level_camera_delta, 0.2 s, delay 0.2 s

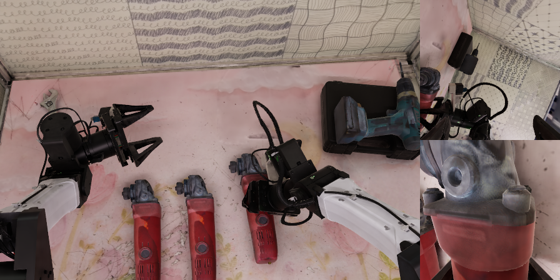R 114 863 287, -40 91 14, 92 40 4, 66. L -122 714 407, 89 6 45, -13 -92 38, 81. Camera 899, 0 89 46, 100 0 0

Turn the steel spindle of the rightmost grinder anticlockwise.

R513515496498503493516 L499483503505500500501
